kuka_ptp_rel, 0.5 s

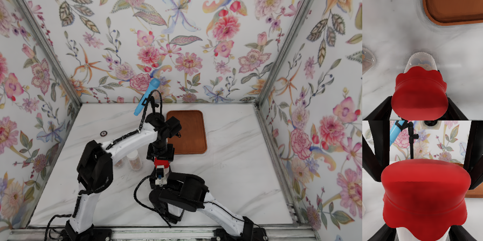R joints 68 140 47 86 67 6, 290 19 38, 100 3 -3, 3 -100 1, 63. L joints -44 124 108 -76 1 -40, 299 18 105, -1 1 -100, -7 -100 -1, 69. Camera -131 -63 894, 64 -1 -76, -1 -100 0

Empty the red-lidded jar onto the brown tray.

R: PTP_REL {A1 -0.04, A2 0.03, A3 -0.01, A4 0.13, A5 -0.23, A6 -0.28}
R: GRIP(45.1)
L: PTP_REL {A1 -0.02, A2 -0.01, A3 0.23, A4 0.00, A5 -0.17, A6 -18.75}
L: GRIP(92.6)
